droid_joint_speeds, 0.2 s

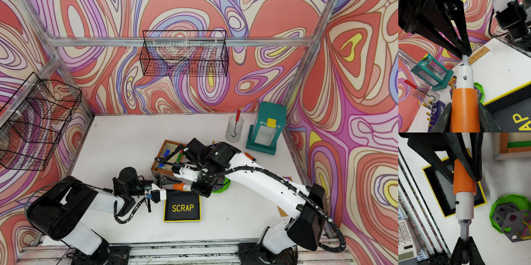R joints 51 86 81 -72 -6 -17, 180 -58 191, 6 24 -97, 93 -36 -3, 9. L joints -31 92 19 69 58 45, 207 20 152, 4 -100 -4, -76 0 -64, 28. Camera -124 -49 874, 64 -2 -77, -3 -100 0

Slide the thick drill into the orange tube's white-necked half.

[0.00, -0.03, -0.03, 0.03, 0.00, -0.01, 1.00, 0.00, -0.01, -0.01, 0.00, -0.01, -0.02, 1.00]
